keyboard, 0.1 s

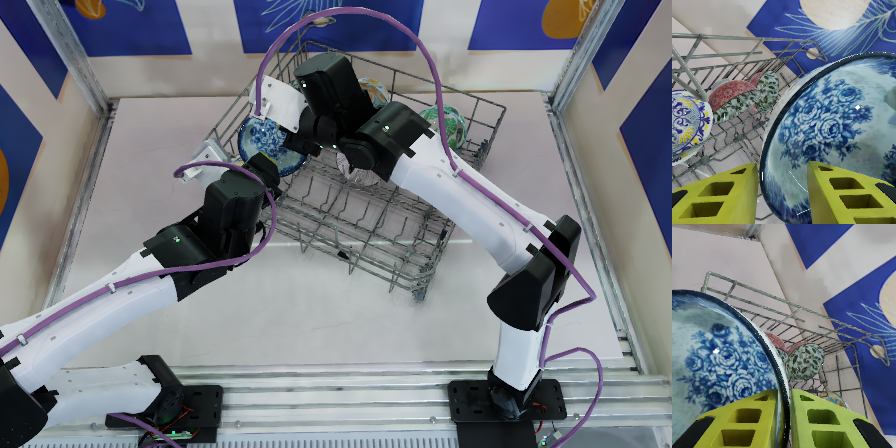R -82 576 553, -53 50 68, 38 -57 73, 5. L -137 637 494, 6 30 95, 71 -68 18, 24. Camera 938, -1 86 52, 100 1 0

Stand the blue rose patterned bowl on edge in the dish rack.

R> d10 f5 w6 i1 e1 l2 x5 L> a10 s6 k1 j1
